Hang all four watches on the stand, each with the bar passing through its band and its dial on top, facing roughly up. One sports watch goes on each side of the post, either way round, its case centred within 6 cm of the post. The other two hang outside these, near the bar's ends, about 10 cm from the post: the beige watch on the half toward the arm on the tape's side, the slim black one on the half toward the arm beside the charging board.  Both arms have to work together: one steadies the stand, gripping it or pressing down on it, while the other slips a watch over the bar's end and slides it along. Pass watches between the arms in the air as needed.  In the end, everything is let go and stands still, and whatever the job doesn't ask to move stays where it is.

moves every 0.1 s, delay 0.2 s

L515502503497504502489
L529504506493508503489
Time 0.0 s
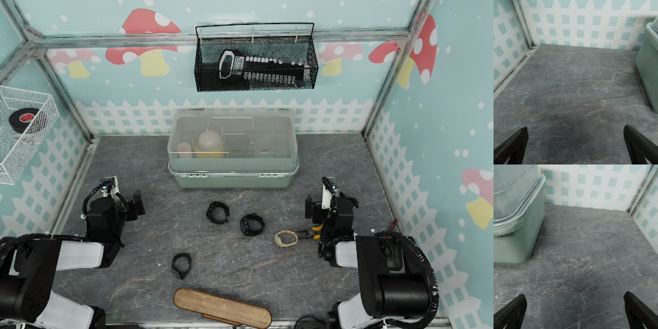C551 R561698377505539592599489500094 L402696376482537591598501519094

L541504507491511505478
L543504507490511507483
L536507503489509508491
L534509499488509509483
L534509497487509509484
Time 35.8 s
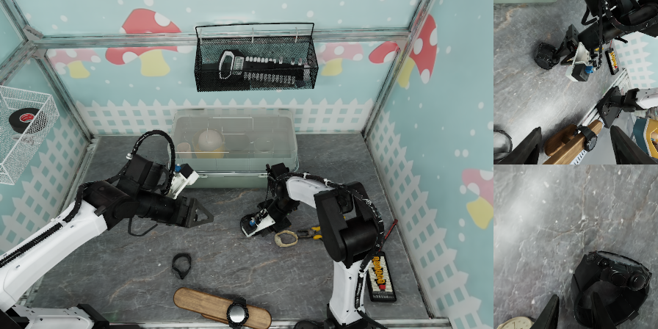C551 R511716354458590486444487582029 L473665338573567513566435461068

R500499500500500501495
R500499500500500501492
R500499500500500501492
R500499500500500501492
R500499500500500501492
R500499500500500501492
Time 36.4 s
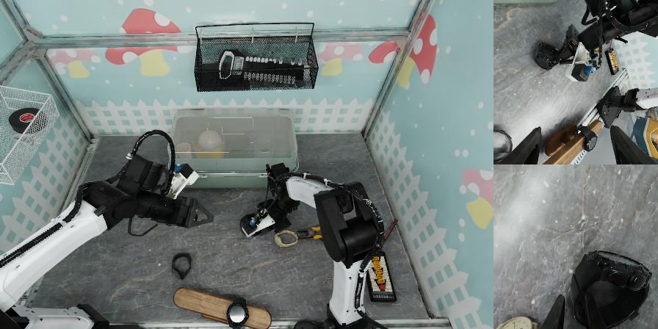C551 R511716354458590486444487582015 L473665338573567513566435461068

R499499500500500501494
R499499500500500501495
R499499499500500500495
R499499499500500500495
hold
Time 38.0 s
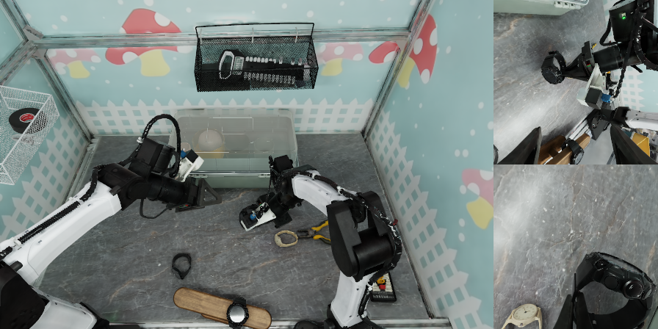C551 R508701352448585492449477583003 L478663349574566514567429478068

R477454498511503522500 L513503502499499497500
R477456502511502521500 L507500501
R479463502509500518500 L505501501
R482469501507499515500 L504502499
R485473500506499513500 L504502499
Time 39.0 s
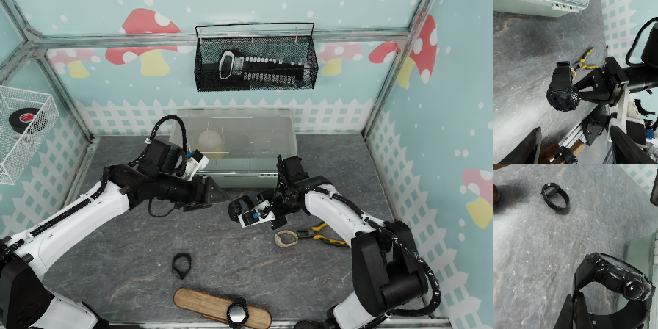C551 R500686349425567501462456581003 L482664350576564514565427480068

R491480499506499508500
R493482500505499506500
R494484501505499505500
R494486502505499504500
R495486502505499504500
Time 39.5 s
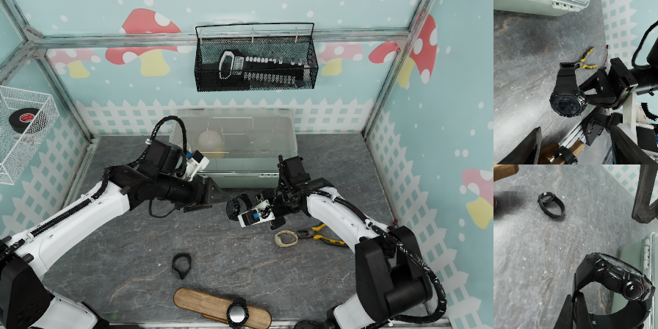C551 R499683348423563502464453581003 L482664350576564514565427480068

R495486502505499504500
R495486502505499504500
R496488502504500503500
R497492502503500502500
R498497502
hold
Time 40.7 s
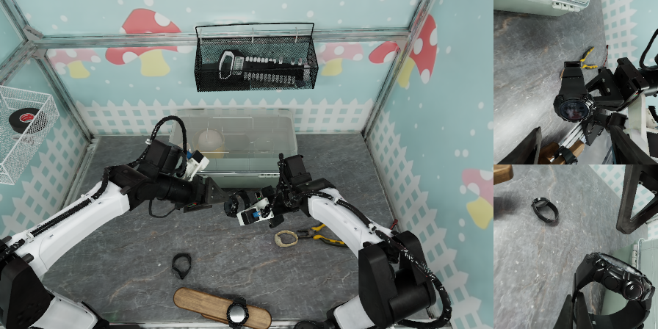C551 R497680349420560504465448578003 L483666351575564512566427480068

L515508501492508499500
L513502498493507498500
L509496497496506498500
L507496497497504498500
L507497497498503498500
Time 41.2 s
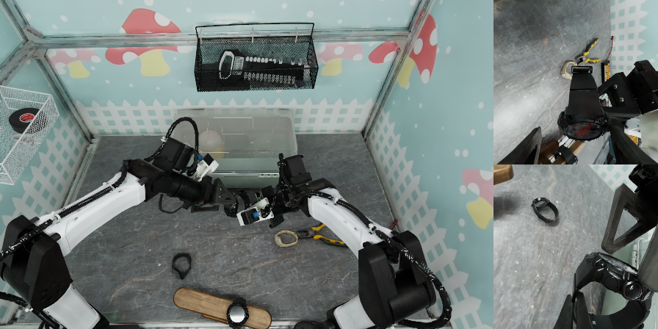C551 R497680349420560504465448578003 L487671352575566502565426483068

L509499497499502498500
L510501497
L511501499499502498500
L508501500
L506501501
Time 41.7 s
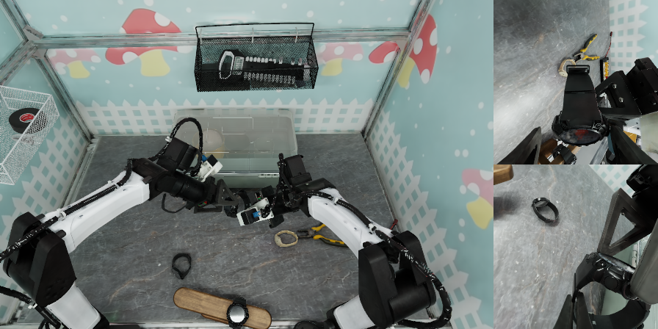C551 R497680349420560504465448578003 L489672351576565500564425482068

L505498500
L505496500
L504496500
L504496500
L504496500
L503497500
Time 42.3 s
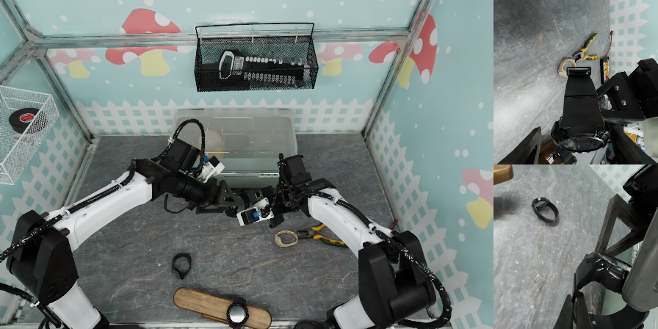C551 R497680349420560504465448578003 L489672351576565499564425483068

L502496501
L501496501
L501497501
hold
hold
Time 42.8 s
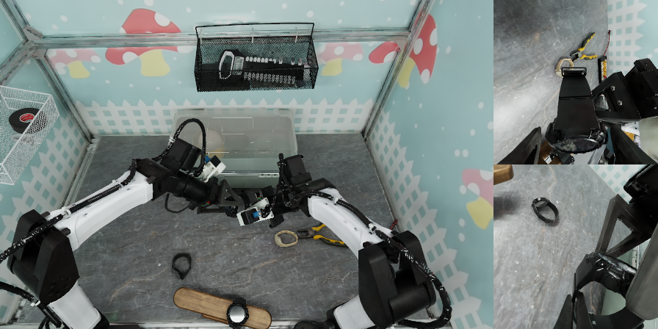C551 R497680349420560504465448578003 L490672351577564498563424483068

hold
L500500500500500501495
L500500500500500501495
L499501500500500501490
L498503500499500501490
L498502499499500501490
L499500499500500500490
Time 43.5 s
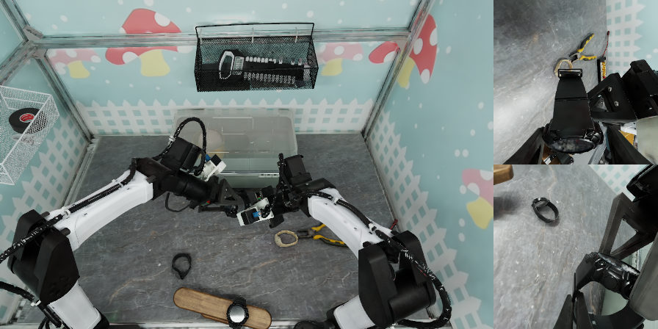C551 R497680349420560504465449578003 L490672352576565499564425483055

L500499499500500499490
L500498499500500499490
L500499499500500499495
L500499499500500499495
R501500500500500500516 L500499499500500499495
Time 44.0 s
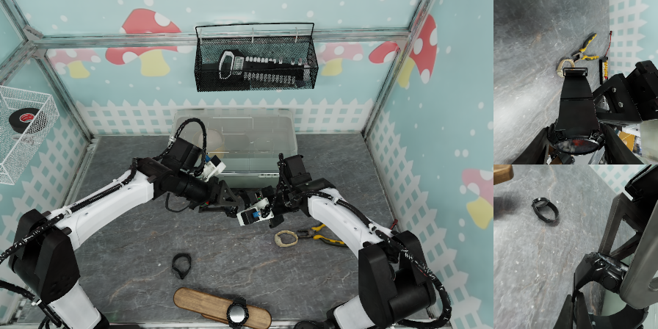C551 R497680349420560504465449578003 L490672352576565499564425483052

R500500500500500500516 L500498499500500499505
R500500500500500500511
hold
hold
hold
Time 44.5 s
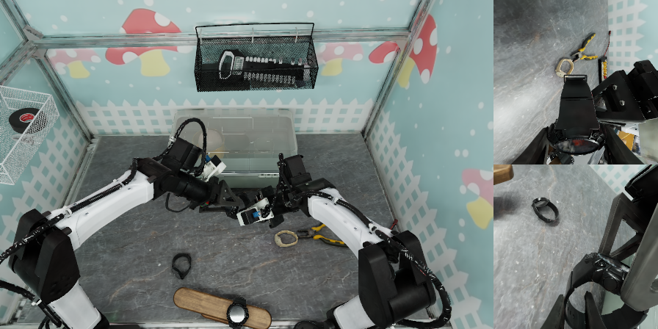C551 R497680349420560504465449578018 L490672351576564498563424484052

R510492499499501500500 L487505499503501502500
R520485498497502499500 L476511497506503503500
R519484495492505498500 L469511491512507507500
R514484493487508497500 L466507490517510510500
R504490486482510496500 L467501487521513512500
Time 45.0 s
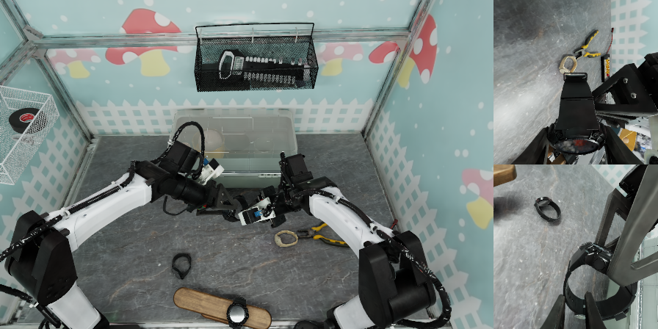C551 R501678350422562505467452582019 L485675349575567498565427478052

R500495484479513495500 L466502486522514514500
R497498484477515494500 L464506485521514517500
R497499486477517493500 L462509485520514518500
R497498488478519492495 L463510485520515519500
R497499489478520492495 L463510485519516519500
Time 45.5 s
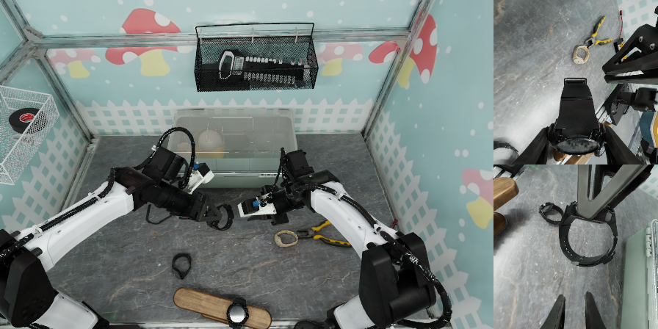C551 R500678346426567500475473593019 L476674343567574503566441453052

R497500489478520492494 L465509486519517519500
R497500489479521492500 L467510486518518519500
R497499490479521491500 L469510485518518519500
R497500489479521491500 L470509486517519519500
R497500490480522491500 L472508486517519519500
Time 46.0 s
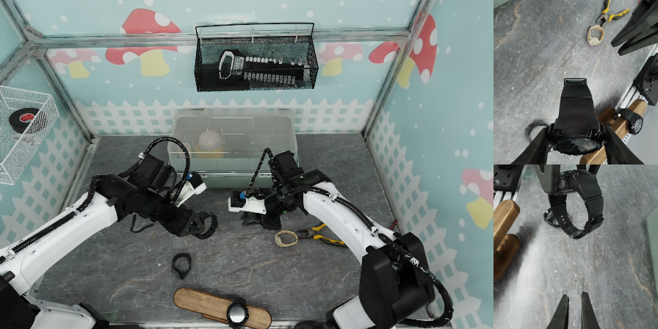C551 R497679342433574497494500600011 L466675338556583509563466430052

R497503489479522491500 L473507487517520519500
R497505488479522490495 L473508488517520519500
R497504489480523490495 L473507489516520519500
R497504489480523490495 L474506491516520518500
R498504489481523490500 L476506491515520518500
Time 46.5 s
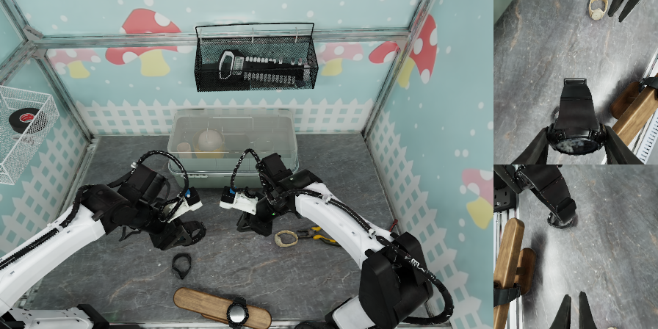C551 R494679337440580494518522596003 L459675332545588516547492412052

R500503493486518492500 L480506494511515515500
R500503493487517492500 L482505495511514515500
R500502493488515493500 L482505496510513514500
R499502492489515493500 L483505496510512514500
R499502492489514493500 L483504496509512513500
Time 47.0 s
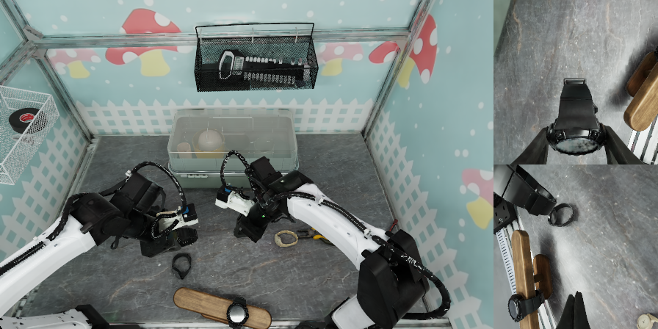C551 R493680334446584491540535584000 L454676329537590521529511405052

R499502492490514493500 L484503496509512513500
R499501493490514493500 L483504496509512514500
R500501494492512494500 L485504497507510512500
R501500497495509495500 L487504499505506510500
R502500499497505497500 L489504500503503508500
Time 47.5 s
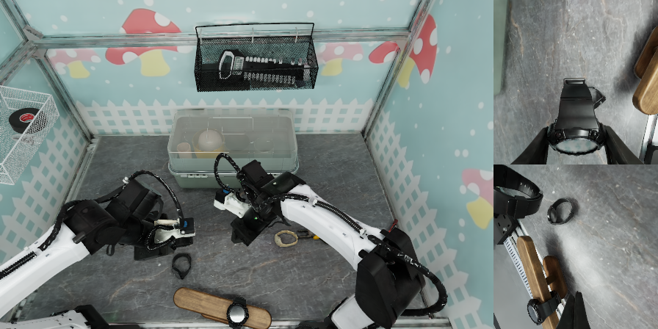C551 R491681330451586488555542573000 L451676328532591526513523404052

R502500500499503498500 L491504500502501507500
R502500501 L492503500501501506500
R502500501 L492503500501500506500
L493502500500500505500
L495501500500500503500
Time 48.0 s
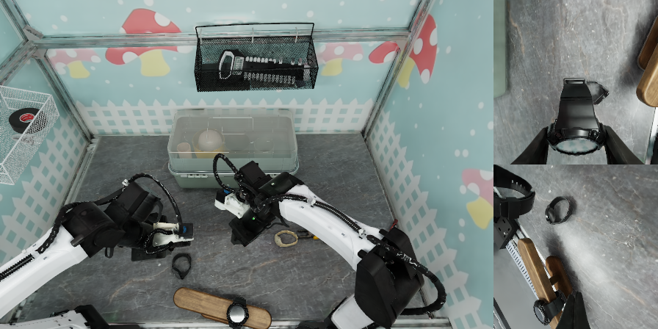C551 R491681330452587488559542569000 L450676328529592528509526404052

L498501500
hold
hold
R498500495495506497500 L498500498503506504500
R496501490491512494500 L494500495507512507500
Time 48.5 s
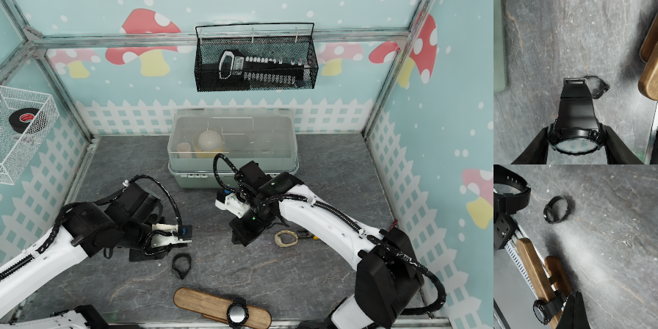C551 R492681330453587488559541569000 L448677327526592528508526404052

R494502485487517492500 L492501493510517510500
R495505483485520490500 L489501491511519512500
R497506483484522489500 L488503490511521513500
R497505483485523488500 L489504491510521514500
R497504482485524488500 L489506491510522514500
